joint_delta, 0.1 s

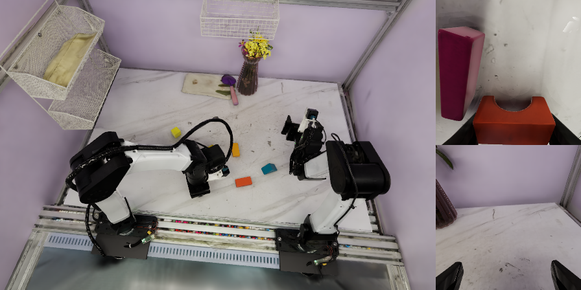R joints 4 103 26 67 10 3, 427 -292 109, 98 -9 -18, -9 -100 -1, 91. L joints -55 97 55 -49 -1 13, 153 79 22, 0 0 -100, -93 -37 0, 60. Camera -129 -6 832, 50 3 -87, 9 -100 2

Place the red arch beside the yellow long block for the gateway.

L523401479416497609486
